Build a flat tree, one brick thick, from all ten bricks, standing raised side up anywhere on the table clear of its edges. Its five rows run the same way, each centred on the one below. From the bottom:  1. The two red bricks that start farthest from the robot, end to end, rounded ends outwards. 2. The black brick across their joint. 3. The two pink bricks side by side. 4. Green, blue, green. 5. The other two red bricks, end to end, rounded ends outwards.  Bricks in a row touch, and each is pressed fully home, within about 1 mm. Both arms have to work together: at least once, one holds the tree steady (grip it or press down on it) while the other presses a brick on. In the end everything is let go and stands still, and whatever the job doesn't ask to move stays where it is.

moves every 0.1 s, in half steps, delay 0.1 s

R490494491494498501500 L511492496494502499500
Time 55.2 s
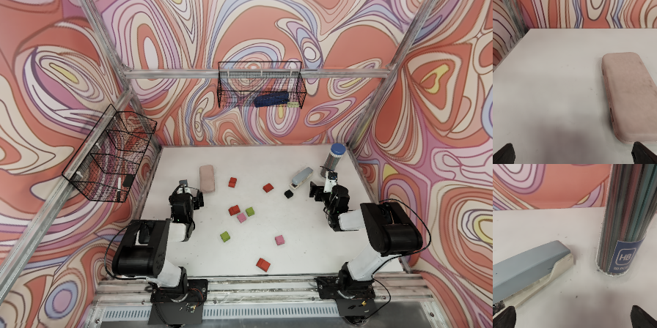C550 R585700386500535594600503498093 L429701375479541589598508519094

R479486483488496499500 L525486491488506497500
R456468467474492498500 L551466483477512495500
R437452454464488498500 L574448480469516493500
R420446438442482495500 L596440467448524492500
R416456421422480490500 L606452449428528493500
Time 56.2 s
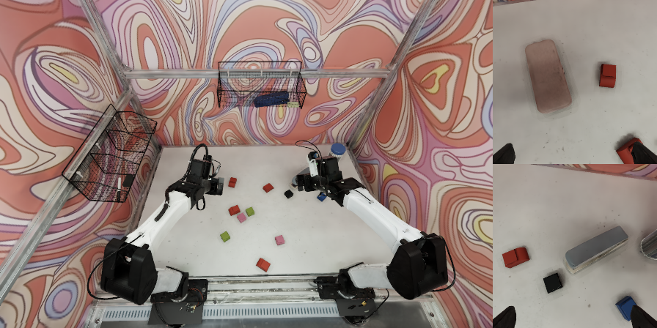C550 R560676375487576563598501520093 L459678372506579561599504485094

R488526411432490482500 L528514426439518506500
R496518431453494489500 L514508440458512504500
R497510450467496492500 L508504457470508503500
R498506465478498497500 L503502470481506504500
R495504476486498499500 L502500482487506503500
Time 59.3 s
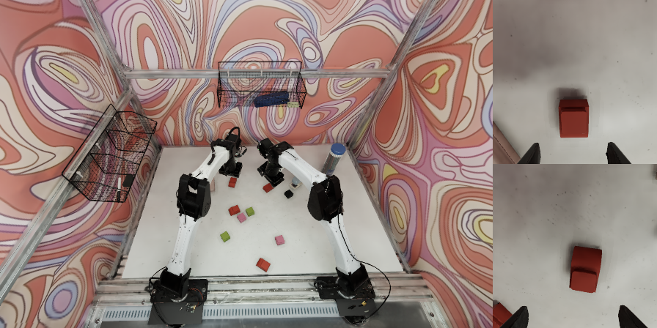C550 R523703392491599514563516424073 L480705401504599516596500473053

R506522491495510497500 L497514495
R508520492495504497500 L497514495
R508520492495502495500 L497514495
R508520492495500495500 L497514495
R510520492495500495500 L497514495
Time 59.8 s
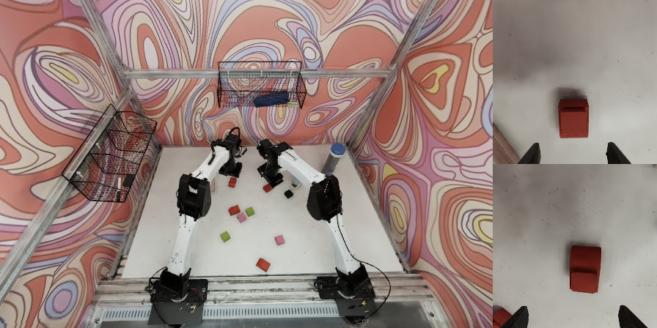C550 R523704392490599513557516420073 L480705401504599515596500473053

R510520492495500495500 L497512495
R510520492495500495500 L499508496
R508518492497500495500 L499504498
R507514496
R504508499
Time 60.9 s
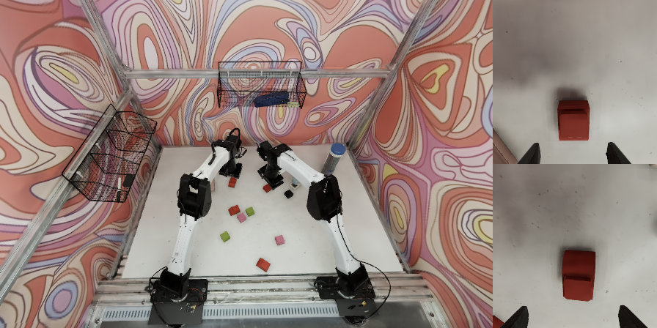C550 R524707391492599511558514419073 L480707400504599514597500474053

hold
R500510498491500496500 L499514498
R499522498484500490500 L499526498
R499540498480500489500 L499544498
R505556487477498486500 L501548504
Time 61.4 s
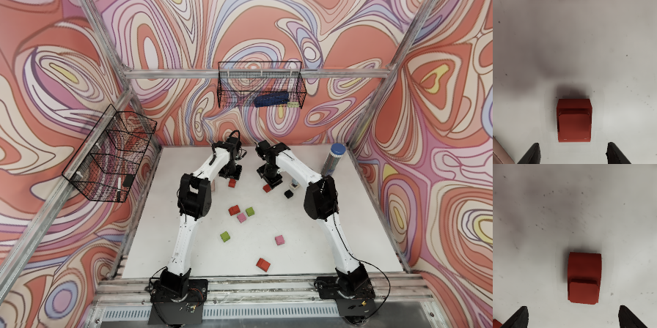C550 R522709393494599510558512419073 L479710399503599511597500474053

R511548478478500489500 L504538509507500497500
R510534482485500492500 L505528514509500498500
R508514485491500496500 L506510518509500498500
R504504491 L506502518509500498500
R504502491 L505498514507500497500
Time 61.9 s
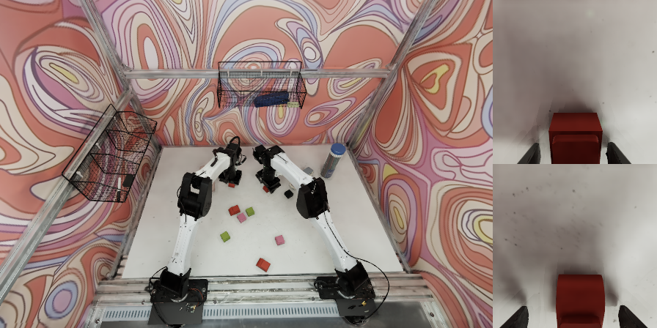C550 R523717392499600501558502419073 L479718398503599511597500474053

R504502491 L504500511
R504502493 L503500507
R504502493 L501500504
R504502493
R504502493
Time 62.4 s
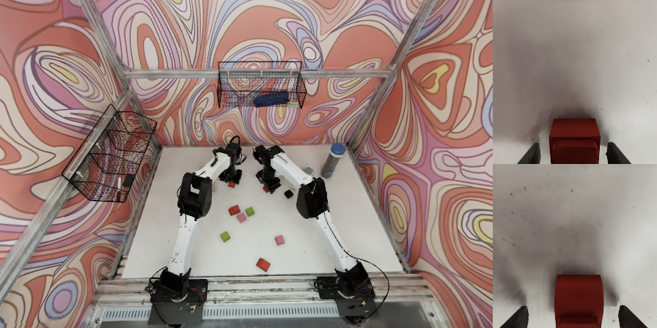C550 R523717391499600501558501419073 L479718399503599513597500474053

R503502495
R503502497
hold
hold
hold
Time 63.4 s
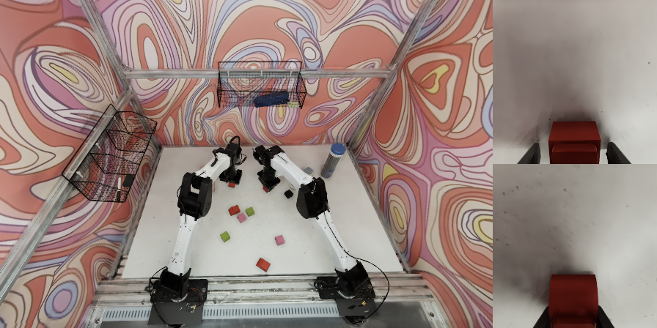C550 R523717391500600499558500419032 L479718400504599513597500474053

R500500500500500500469
R500500500500500500470
R500500500500500500470
R497454503507500506490
R494406509516500510490
R493386496520498513490
R491366488523496514490
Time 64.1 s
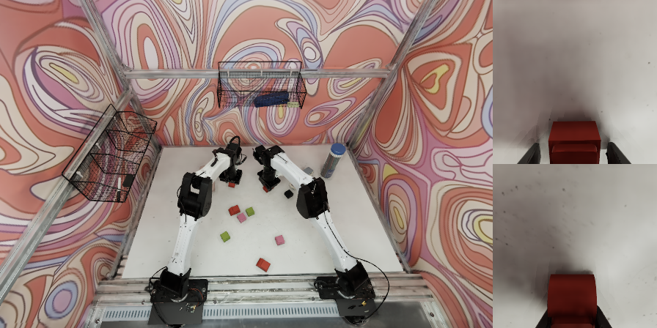C550 R524716390499600499558500419031 L479718400504599513597500474053

R482384446520486513490
R467416414518476512490
R457456379511466507490
R446476372511462507490
R444482378512462509490
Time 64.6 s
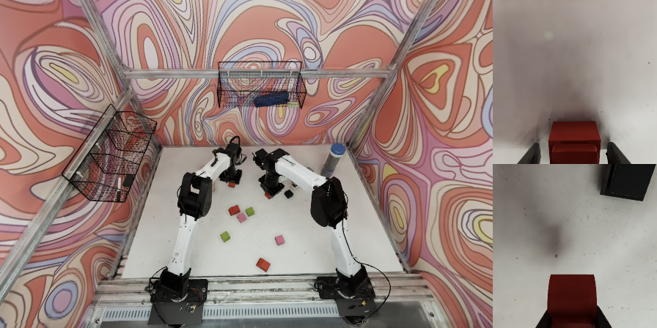C550 R524705374499600500565500424030 L479718400504599513597500474053

R450482381514464511490
R456480399514468511490
R457482412513472513490
R463498448511482513490
R472516471510488511490
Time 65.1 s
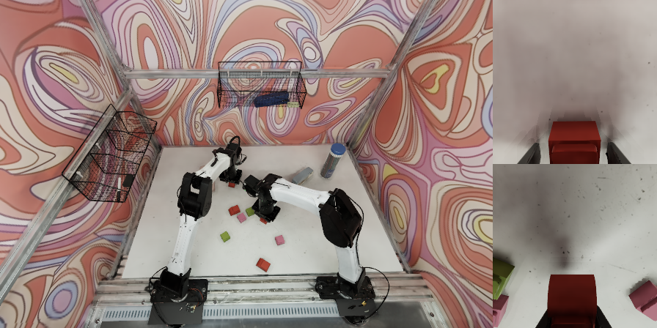C550 R516708343501600498583498444030 L479718400504599513597500474053

R478526497508496510490
R482530506508498508490
R483530510505500505490
R488532509
R488522507
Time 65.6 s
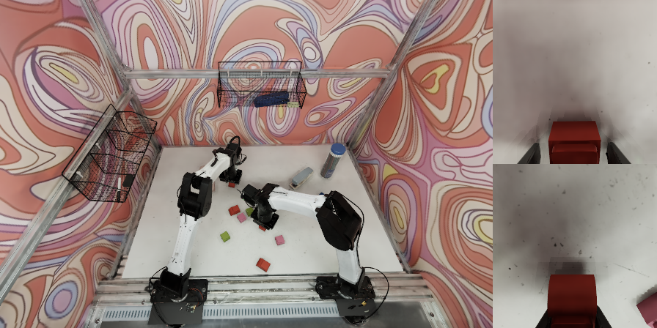C550 R515714340501600498585499447030 L479718400504599513597500474053

R490508506
R490500506
R490500506
R490500506
R490500506
R490500506
R493500504
R493500504
R493500504
R493500504
R493500504
R493500504
R493500504
R493500504
R493500504
R493500504
R493500504501500502526 L500498500500500500460
R493500504501500502526 L500500500500500500460
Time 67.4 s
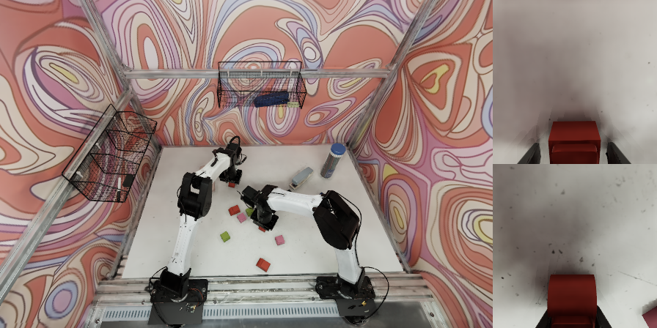C550 R515717340501600498585498447031 L479718400504599513597500474044

R493500504501500502523 L500498500500500500466
L500498502500500500471
L500498502500500500471
L501498502502500500471
R500476498500500500500
R498452500501500502500
R501418504503492503500
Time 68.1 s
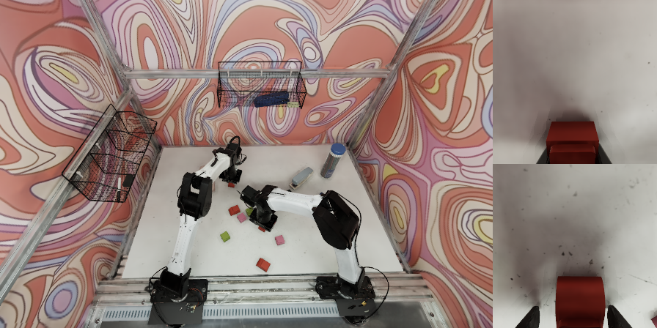C550 R514718341500600499585500447055 L479718400504599513597500474031

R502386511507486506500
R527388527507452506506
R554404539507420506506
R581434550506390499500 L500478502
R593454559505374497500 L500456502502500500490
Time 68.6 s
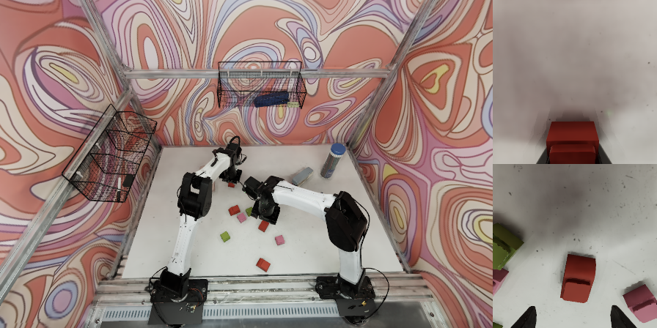C550 R517705344498600501595502468060 L479718400504599513597500474031

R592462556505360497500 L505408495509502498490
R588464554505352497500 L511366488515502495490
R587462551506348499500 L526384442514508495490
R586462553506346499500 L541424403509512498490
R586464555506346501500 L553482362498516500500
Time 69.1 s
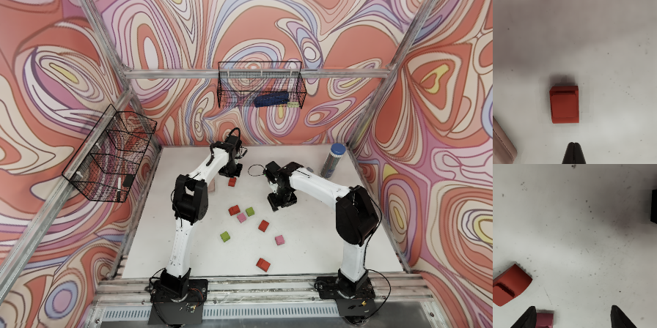C550 R535702355500600498590501543060 L482700395506598520596499472000

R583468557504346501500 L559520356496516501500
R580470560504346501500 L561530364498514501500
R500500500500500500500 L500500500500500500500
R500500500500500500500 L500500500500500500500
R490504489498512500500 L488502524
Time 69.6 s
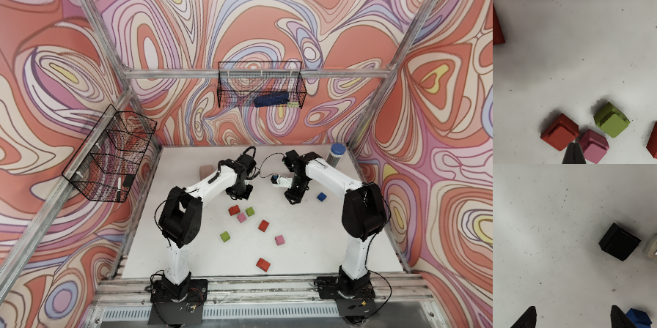C550 R550700364501600500545500589060 L492700367507599513591499459000

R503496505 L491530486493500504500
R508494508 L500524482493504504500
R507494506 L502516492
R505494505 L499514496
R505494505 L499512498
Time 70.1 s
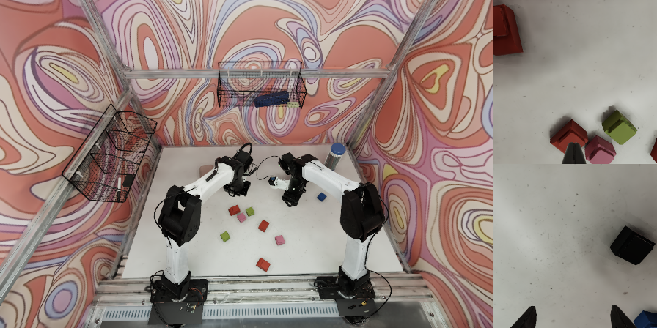C550 R547701362502600499549500587060 L489699371507598516593499463000

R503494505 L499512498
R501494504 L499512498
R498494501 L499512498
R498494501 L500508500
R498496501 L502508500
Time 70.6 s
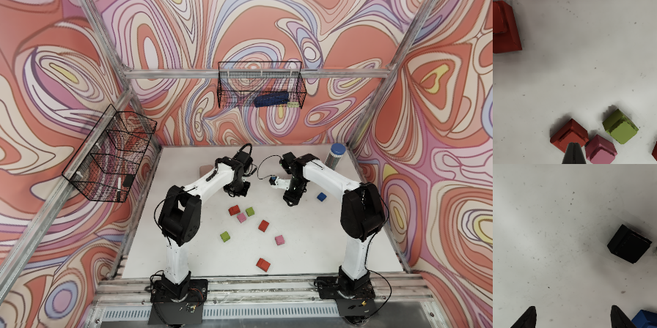C550 R548701363502600499549500587060 L489699371507599515593499463000

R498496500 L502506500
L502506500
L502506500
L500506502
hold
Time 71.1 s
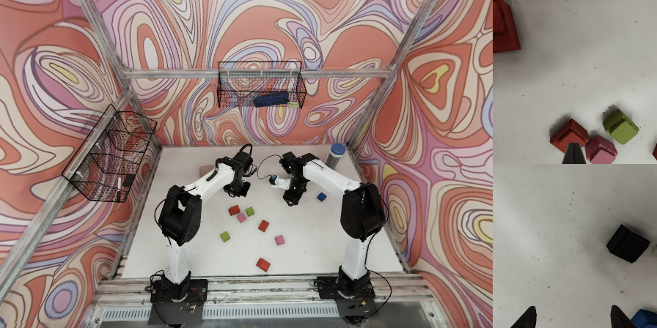C550 R548700363502600499549500587060 L489700371506599515593500462000

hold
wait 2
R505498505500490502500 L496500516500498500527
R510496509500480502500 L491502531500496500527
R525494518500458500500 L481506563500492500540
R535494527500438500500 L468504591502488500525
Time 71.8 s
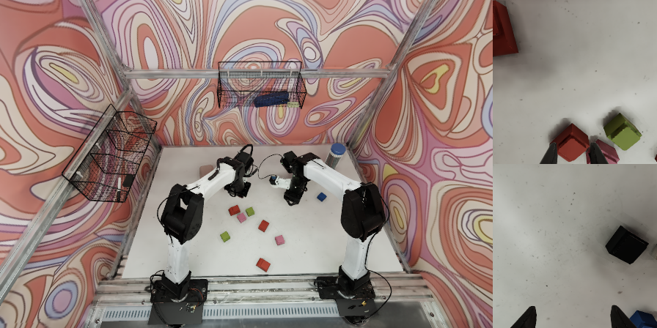C550 R548700363501600499547501589060 L490702371506599514592500462027

R548494534500414500500 L457506613502484499515
R555496538498398500500 L452508616500484500500
R553498535497392497500 L458508599498486501500
R548500530497392497500 L465508580496490501500
R538504521494404499500 L476512542496494501500
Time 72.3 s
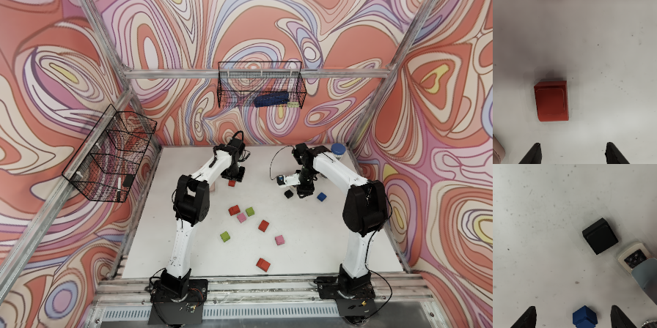C550 R559697372500600501498499600060 L483705397505598518596500472052

R534508514494416499500 L482514516494496501500
R521516505494442499500 L488512497494498501500
R511526498494462499500 L492508498
R501526494494478499500 L494504501
R499528494494486499500 L494500501
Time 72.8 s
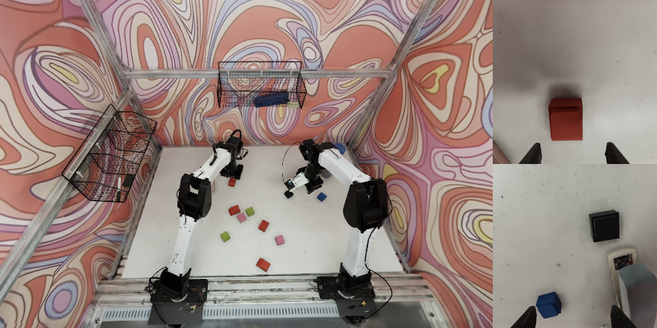C550 R565696376500600502460499592060 L481708400504599516596501474052

R500526492494492499500 L494500501
R500526492494496499500 L494500501
R500524490492498498500 L494500501
R500524490492498498500 L494500501
R500522490492498498500 L496500501
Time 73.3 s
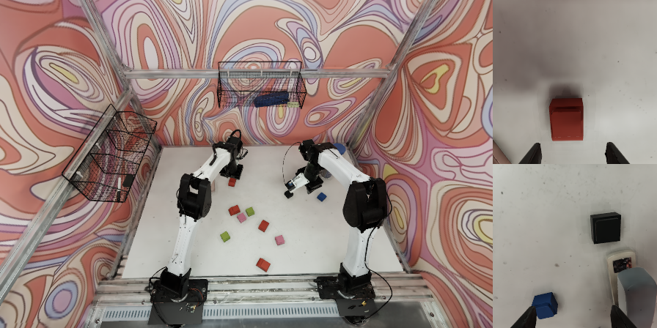C550 R565697376500600502457498590060 L481708400504599516597500474052

R502522490494498499500
R502518490
R501512494
R498504500
L501496502
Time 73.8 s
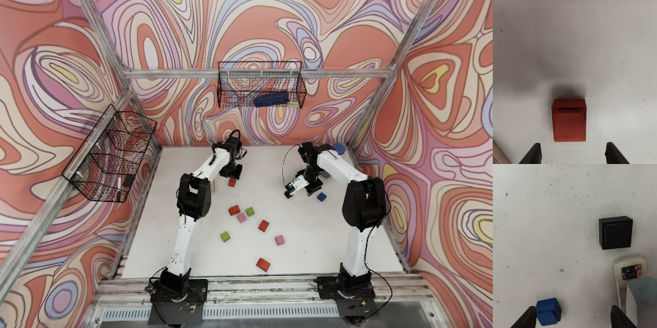C550 R565700374501600499456501590060 L480709400504599515597500474052

hold
hold
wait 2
L497518503
L494536507498498501500
L493552504
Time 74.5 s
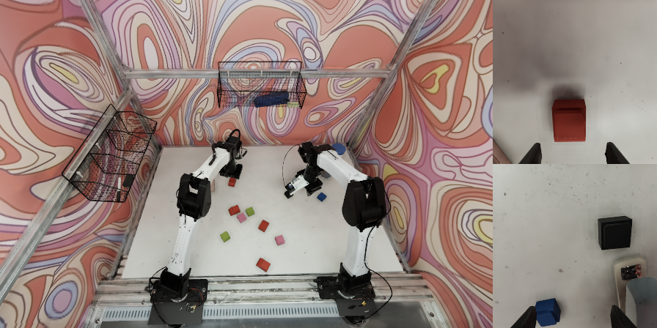C550 R565700375501600499456501590060 L480708401504599515597500474052

L493562503
L494550501
L497534503
L499520506
L497514503
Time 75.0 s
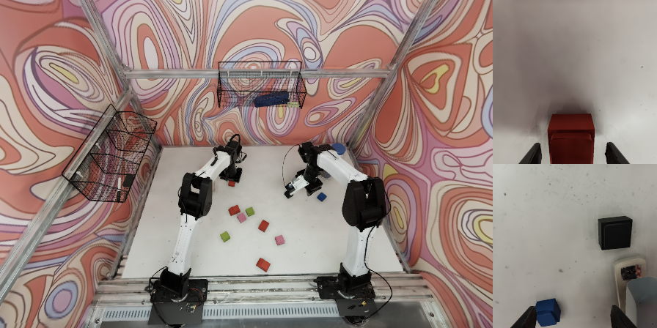C550 R565700375501600499456501590060 L480716401503599513597500475052

L496512499
L497514497
L495512497
L495512497
L495510497
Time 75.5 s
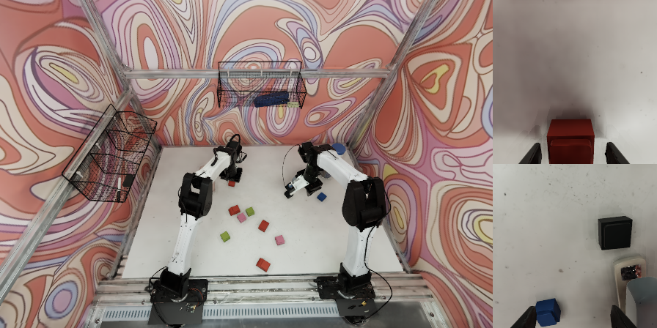C550 R565700375501600499456501590060 L480717401504599514597500475052

L496506499
hold
hold
hold
hold
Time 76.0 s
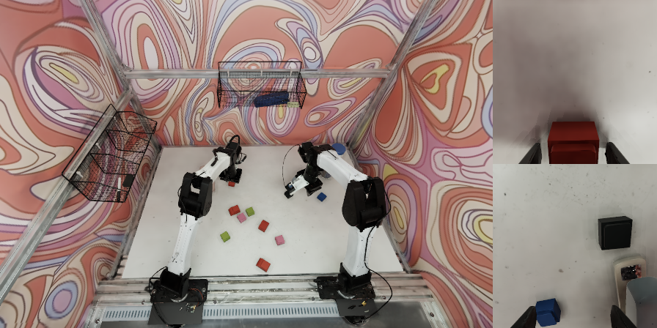C550 R565700375501600499456501590060 L479718401504599514597500475052

hold
L500498500500500500460
L500498500500500500460
L500498500500500500467
L500498500500500500470
L500498500500500500470
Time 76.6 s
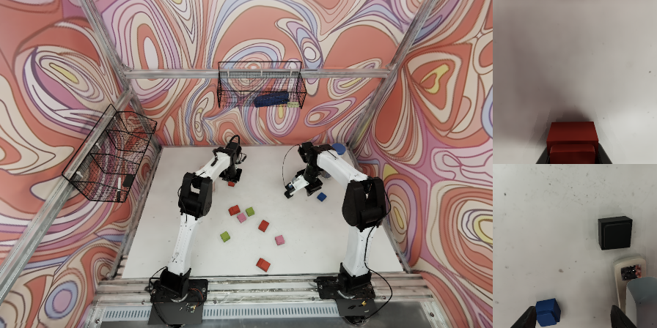C550 R565700375501600499456501590060 L479718401504599514597500475031

L500498500500500500470
L500478500
L500456500
L506406493507502497490
L511362486514502495490
L529378437514508495490
L547396398514514495490
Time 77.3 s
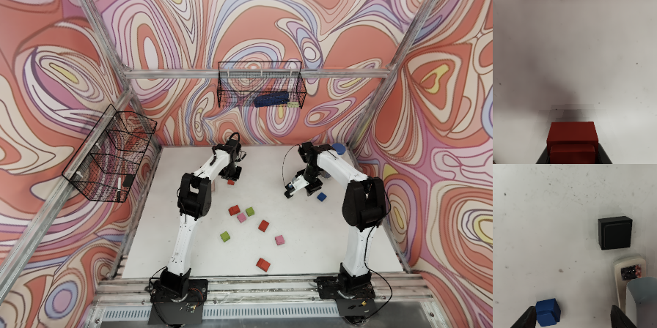C550 R565700375501600499456501590060 L479711400504599514597500475031

L563432363509518496490
L578464358509520496490
L577484364510518494490
L570488368510514494490
L569480372512512493490
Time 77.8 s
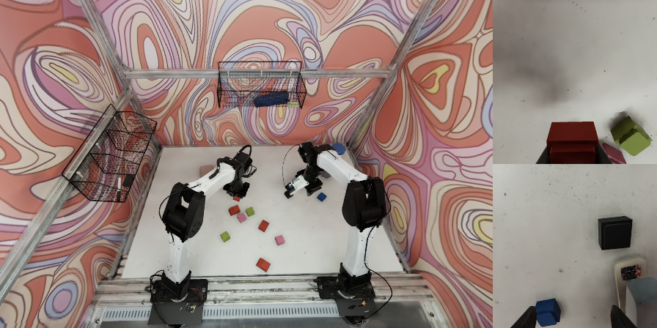C550 R565700375501600499456501590060 L489705369504599511592500461031

L571474373514512491490
L571476371512512491490
L568478368511512490490
L560490383509508490490
L553500395506506491490
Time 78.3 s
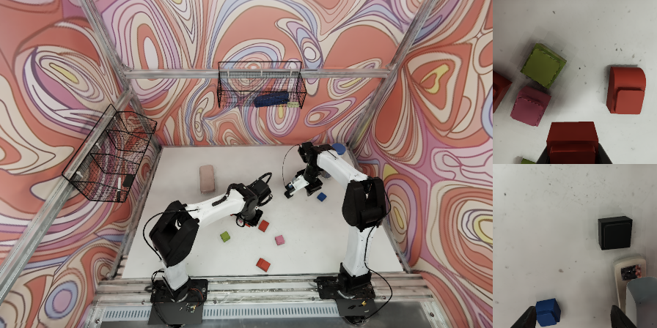C550 R565700375501600499456501590060 L502704339507599512586500448031

L540528433505500497490
L531552464502498500490
L520552494
L514550511
L511530515
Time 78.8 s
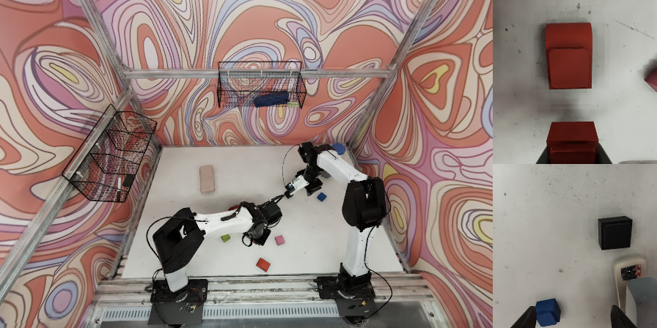C550 R565700375501600499456501590060 L508713326506599511583501445031

L513512515505498497490
L507504512505498497490
L503502507
L501500506
L499500504
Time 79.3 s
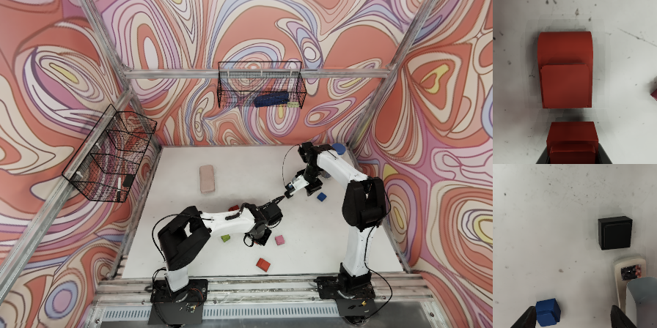C550 R565700375501600499456501590060 L509715328508599512584500445031

L499500504
hold
hold
hold
hold
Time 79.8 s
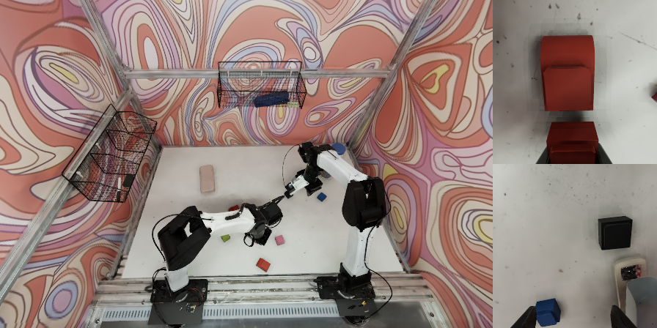C550 R565700375501600499456501590060 L509715328508599513584501446031

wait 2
L503504503
L506508508
L509510512
L510512517
L514504518
L516498518
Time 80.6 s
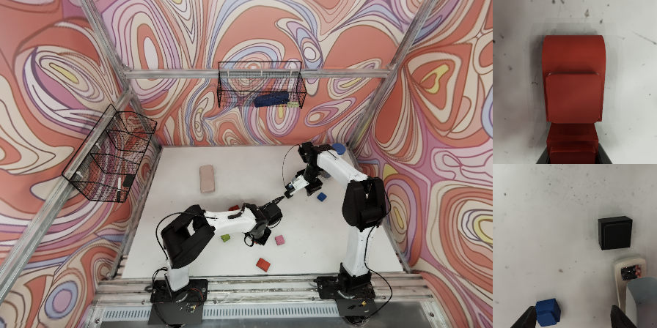C550 R565700375501600499456501590060 L509718329506599512585501447031

L515498516
L513498513
L512498511
L512496509
L510496509
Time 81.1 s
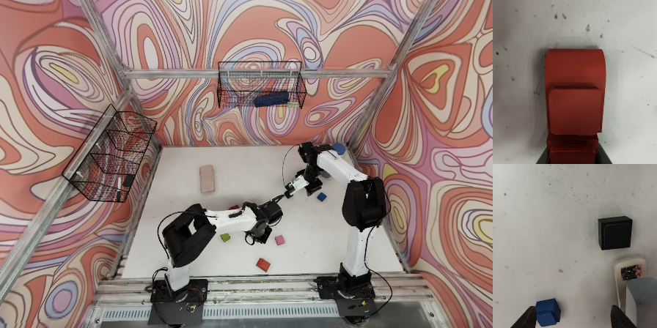C550 R565700375501600499456501590060 L510718331507599513585501447031

L510496509
L507496506
L505498503
L504498501
L504498501
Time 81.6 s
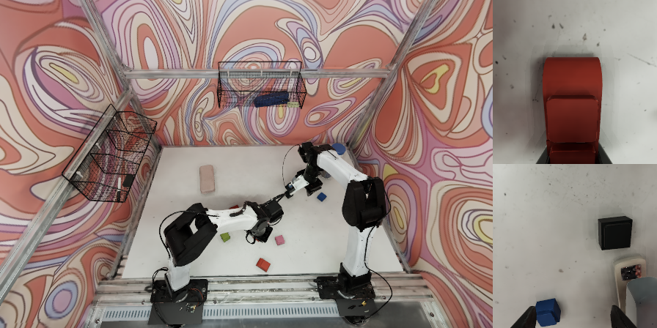C550 R565700375501600499456501590060 L511718332507599513584501446031

hold
hold
R488502506500498500500 L502498500500498500526
R475506509500494500500 L500498498500500500526
R448512519500488500500 L502474500500500498523
R424518527500484500500 L502452500503500497500
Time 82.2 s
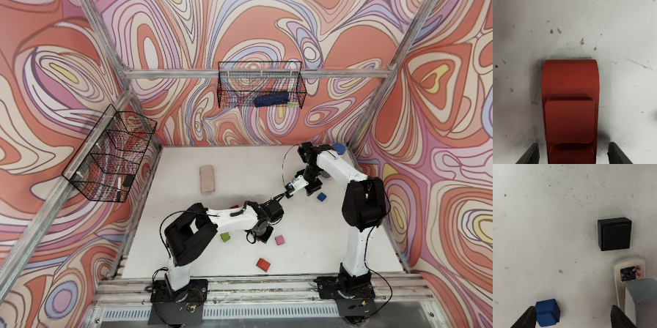C550 R564700375501600499455501589060 L511717332507599513584501446056

R418528532498482500500 L494420507503500495496
R426534526497484497500 L481394510506502493500
R455534516497490497500 L440400537508506494489
R477532509 L401418561510512494491
R492528506 L371448579509518496495
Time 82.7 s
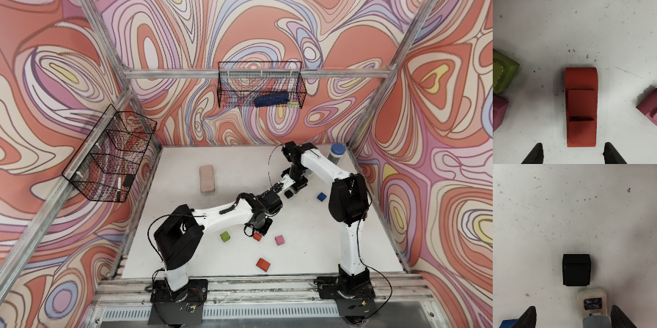C550 R551703379501600500446500584060 L510706335511598516584499446049

R494526507 L359470578509526498500
R494526507 L371480566507532497500
R497526505 L391480561509534496500
R497526503 L416482550510534494500
R497526503 L435484540508532494500
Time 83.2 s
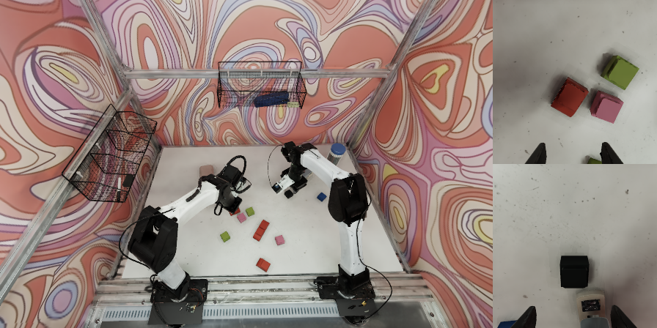C550 R550703380501600501445500584060 L480698357514597521582501442044

R497526503 L463496524506528493500
R497522503 L487504513505522495500
R498514501 L505514505503516495500
R498504501 L511522498499512496500
L507522496497508497500
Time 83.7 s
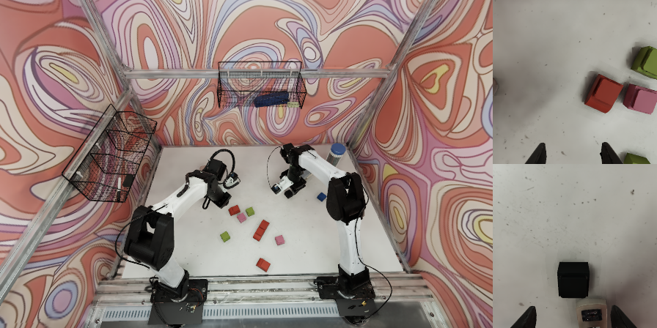C550 R550707380501600499445502584060 L472698362517596522575502434044

L504520493497504497500
L504512491
L504510491
L504510491
L504508491
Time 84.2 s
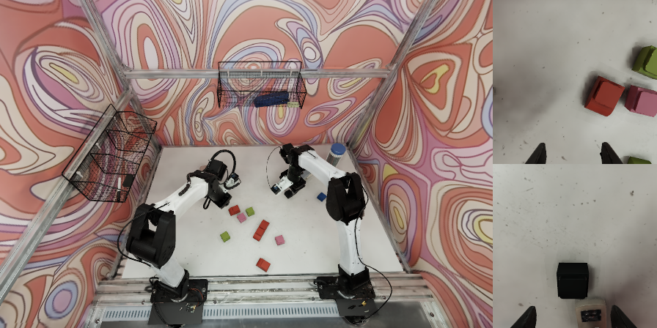C550 R550707380502600499445502584060 L472700362517596521574501433044

L504506493
L503500497
hold
hold
L500496500
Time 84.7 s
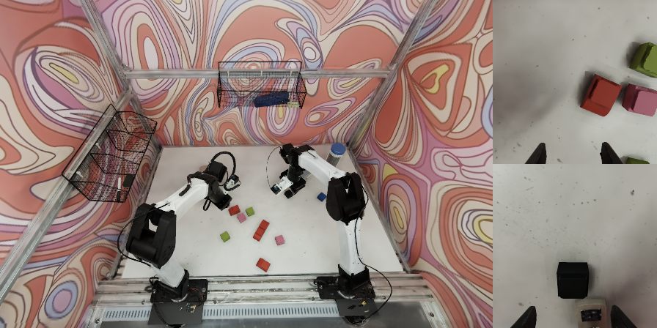C550 R550707380502600499445502584060 L473701361519596520574499432044

L500496500
L500496500
L500496500
L500496500
L500496500
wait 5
R504512501
R506524501
R508544502
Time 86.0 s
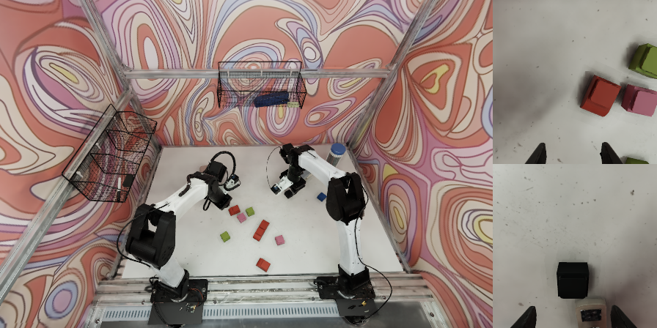C550 R550707380502600499445502584060 L473701361519596520574500432044

R508564502
R508562502
R505554505
R503536507
R503524507
